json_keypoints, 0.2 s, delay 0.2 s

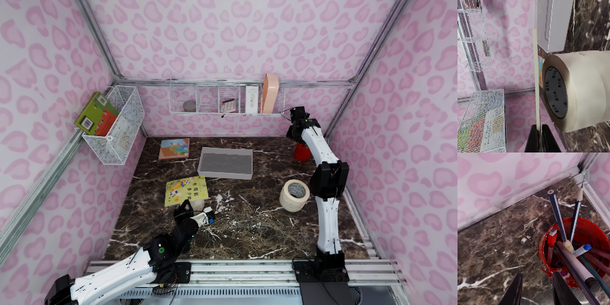R 587 -313 154, 51 -30 -80, -49 -87 1, 30. L 223 225 150, 96 7 -25, -25 -4 -97, 5. Camera -115 58 880, 64 -1 -77, -1 -100 0
{"right": {"points": [525.3, -276.5, 250.1, 599.2, -291.4, 153.5, 574.6, -334.5, 154.1]}, "left": {"points": [107.5, 216.2, 180.0, 220.1, 224.3, 137.5, 226.4, 225.3, 161.7]}}

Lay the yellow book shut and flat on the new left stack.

{"right": {"points": [546.0, -290.5, 210.9, 625.4, -315.2, 121.1, 598.6, -355.6, 121.6]}, "left": {"points": [108.9, 214.7, 173.2, 217.8, 222.0, 115.3, 232.0, 225.0, 172.2]}}
